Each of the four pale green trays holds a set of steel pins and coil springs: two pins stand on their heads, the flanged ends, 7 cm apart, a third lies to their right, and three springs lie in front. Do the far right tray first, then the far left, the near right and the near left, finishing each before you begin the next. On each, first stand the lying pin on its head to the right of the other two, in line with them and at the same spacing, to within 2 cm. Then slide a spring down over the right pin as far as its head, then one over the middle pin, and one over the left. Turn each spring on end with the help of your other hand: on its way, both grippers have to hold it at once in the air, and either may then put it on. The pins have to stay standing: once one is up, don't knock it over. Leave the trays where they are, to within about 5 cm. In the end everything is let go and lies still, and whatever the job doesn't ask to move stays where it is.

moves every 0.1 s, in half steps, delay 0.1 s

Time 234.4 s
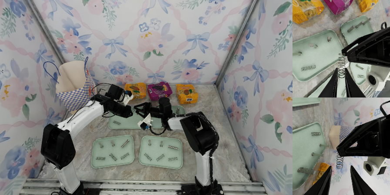C549 R476680381405512528487401497044 L472682373547584527583468454016

R479498506 L500500506
R475498506 L501504502
R476500505 L501504502
R482504503494500502500 L500506500
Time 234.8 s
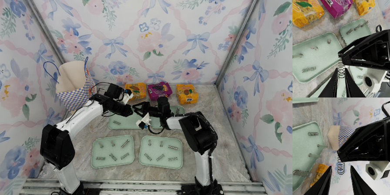C549 R474679382405511528487401496044 L472680374548583528582468453016

R489508503492500502500 L500506500
R490508501492500500500 L500506500
R490506501494500502500 L499506498
R492502500 L499506498
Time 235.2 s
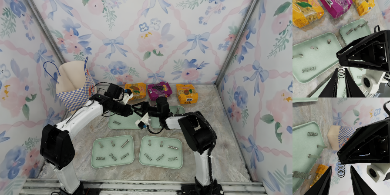C549 R473679382405511528487401496044 L472680374548583528582468453016

R492502500 L499506498
R492502500 L499506498
R494502500 L499504498
L499504498
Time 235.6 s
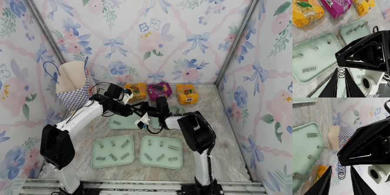C549 R472680382405511528488401498044 L472680374548583528582468453016

L500504500
L499506498
L499504498
L499504498
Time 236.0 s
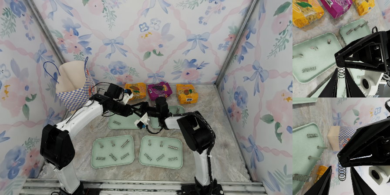C549 R472680382405511528488401499044 L472680374548583528582468453016

L500504500
L499504498
L500504500
R500500500499500498460 L498504501
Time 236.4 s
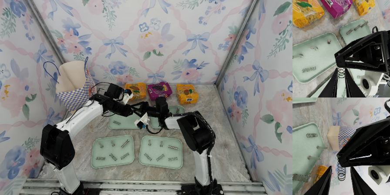C549 R472680382404511528488401499044 L472680374548583528582468453016

R500500500499500498460 L500504500
R502500499499500498477 L500504500
R502502499499500498484
R502502499499500498484
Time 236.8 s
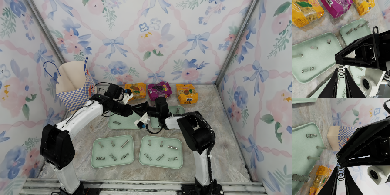C549 R472680382404511527489401498016 L472681374548583528582468453016

R502502499499500498484
L500504500501500502517
L500502500501500502517
L498502501501500502515
R500496500
R501492502
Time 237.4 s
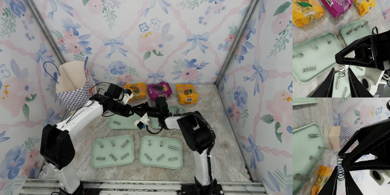C549 R472681382405512527487401500016 L472681375548583528582468453032

R501492502
R501492502464506513490 L498492501
R501492502428510524490 L498482501
R501492502395512534490 L498472507
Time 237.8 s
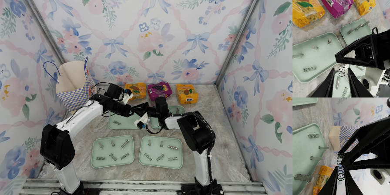C549 R472681383405513528489401507016 L472681375548583528583469453032

R500492500378514539490 L502460514
R500492500370514541490 L504462522
R500492500374514540490 L502470522
R500492500401510532490 L498484515
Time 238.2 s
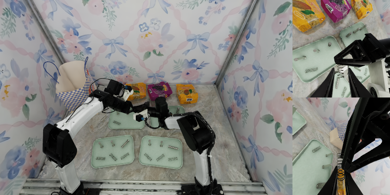C549 R472681383405513528506419558016 L473675378548582530582469453032

R500492500409510530490 L497494511
R500492500414510528490 L499496511
R500492500416510527490 L502492514
R500492500435506521490 L501492510
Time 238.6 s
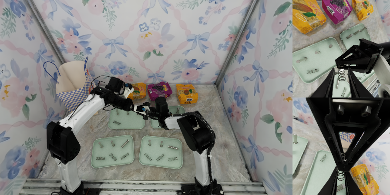C549 R472681383405513528519453586016 L473675380547583529583469454032

R500492500424508525490 L501492510
R500492500409510530490 L503494511
R500492500420508526490 L503494511
R500492500445506519490 L502496508
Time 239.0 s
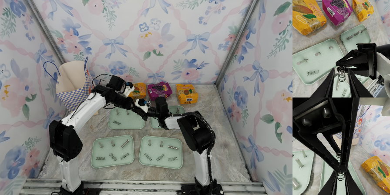C549 R472681383405513529527489596016 L474675382547583529583469454032

R500492500470504511490 L499496504
R500492500483502507490 L499492504
R500492500491500505490 L499490504
R500492500495500504490 L499490502
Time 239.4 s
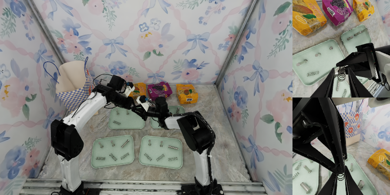C549 R472681383405513529530507595016 L474675383547584528583469454032

R500492500 L499492502
R500492500 L499492502
R500492500 L501494502
R500492500 L502496499
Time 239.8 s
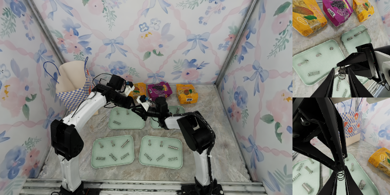C549 R472681383405513529530510595016 L474674384547583529583469454032

R500492500 L503500497
R500492500
R500494500
R500494500
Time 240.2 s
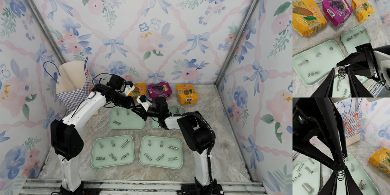C549 R472681383405513529530510595016 L474674384548583528583469453032

R500494500
R499494498
R499494498
R499496498
R499496498
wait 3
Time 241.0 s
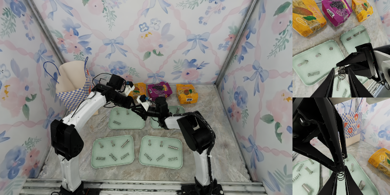C549 R472681383405512529530510595016 L474674383548583528582469453032

hold
hold
hold
hold
L500500500499498498468
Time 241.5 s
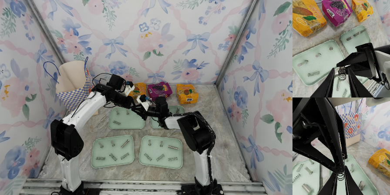C549 R472680383405512529530510595016 L474674383548583528582469453032

L500500500500498500468
L500500500500498500483
L498500501500500500484
L496500501500498500484
R504502499500500500515
R506502498500500500515
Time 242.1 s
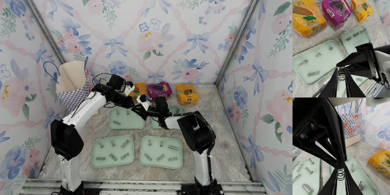C549 R472680383405512529530510595017 L474674383548583528582469453017

R527502492500500500513
R548504486
R571508479502500491500 L485506513495488497490
R588510480503500482500 L470512524491476497490
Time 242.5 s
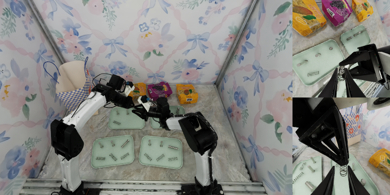C549 R475680381405512528529509595030 L474674383548583528583468454017

R564512485503498482500 L470512524491478497490
R549522481500496479500 L456524534489474497490
R538538480495496476500 L448534543487474498490
R537546478491496476500 L447536547487474498490
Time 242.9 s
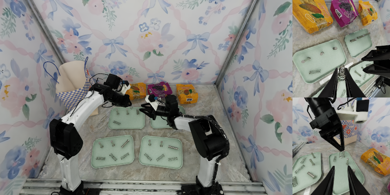C549 R485676380406515529530501595030 L469676387546584530587465465017

R530542483490498482500 L441534553486472496490
R522540489490500488500 L443526553490474495490
R512540490489500491500 L446518550490474495490
R508536491489500493500 L454528543490476495490
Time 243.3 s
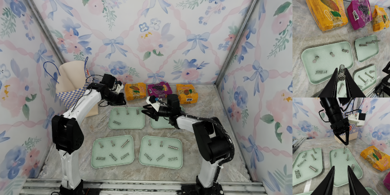C549 R488677378407521528529499596030 L458683395542586530591462481017

R508532493490500495500 L469534534489478493490
R509528495490500495500 L478540523490480495490
R507524496491500497500 L484534522492484494490
R506518498493500498500 L486528517494488495490
